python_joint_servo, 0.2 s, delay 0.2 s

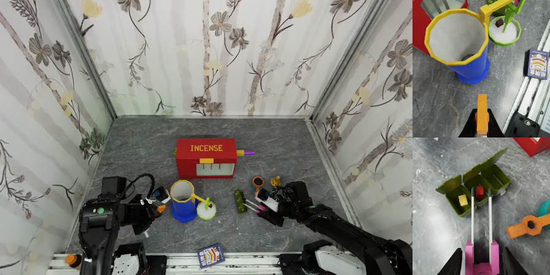R joints 15 61 16 -13 -30 -40, 195 -170 33, 31 60 -74, 88 -47 -1, 46. L joints 7 41 47 -79 35 63, 131 228 177, 30 -53 -79, -88 -48 -2, 13. Camera -123 75 891, 63 -2 -77, -1 -100 1
right.servo_j([0.253, 1.070, 0.282, -0.233, -0.528, -0.690])
right.gripper.move(0.046)
left.servo_j([0.121, 0.708, 0.823, -1.379, 0.614, 1.093])
left.gripper.move(0.013)

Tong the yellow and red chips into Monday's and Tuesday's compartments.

right.servo_j([0.206, 1.109, 0.220, -0.073, -0.627, -0.720])
right.gripper.move(0.047)
left.gripper.move(0.000)
